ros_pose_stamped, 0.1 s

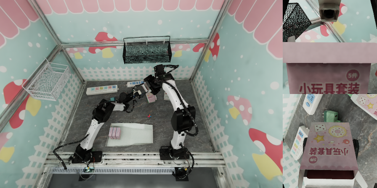R 427 -146 242, 43 45 -78, -59 -52 -62, 92. L 468 -120 181, 35 -86 36, -60 -51 -62, 65. Camera -152 -93 922, 60 0 -80, -3 -100 -2
right_pose: {position: {x: 0.4266, y: -0.1458, z: 0.2420}, orientation: {x: -0.864, y: 0.380, z: -0.113, w: 0.310}}
right_gripper: {position: 0.0918}
left_pose: {position: {x: 0.4678, y: -0.1199, z: 0.1811}, orientation: {x: 0.326, y: -0.460, z: 0.804, w: 0.189}}
left_gripper: {position: 0.0648}

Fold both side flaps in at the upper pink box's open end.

right_pose: {position: {x: 0.4307, y: -0.1439, z: 0.2308}, orientation: {x: -0.865, y: 0.384, z: -0.101, w: 0.305}}
right_gripper: {position: 0.0928}
left_pose: {position: {x: 0.4678, y: -0.1199, z: 0.1810}, orientation: {x: 0.327, y: -0.460, z: 0.804, w: 0.189}}
left_gripper: {position: 0.0607}
